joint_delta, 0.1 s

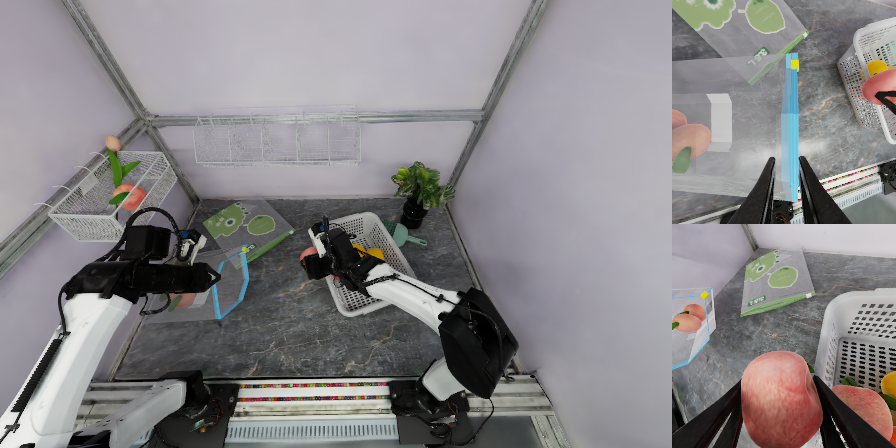R joints 41 92 61 -8 -8 17, 335 8 151, 50 60 -63, 55 -78 -30, 66. L joints 1 62 66 -67 15 -1, 245 263 215, 43 -26 -86, -8 -96 25, 21. Camera -52 -61 791, 64 -1 -77, -2 -100 0

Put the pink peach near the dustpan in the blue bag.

R524474443681416421495 L500500500500500500495
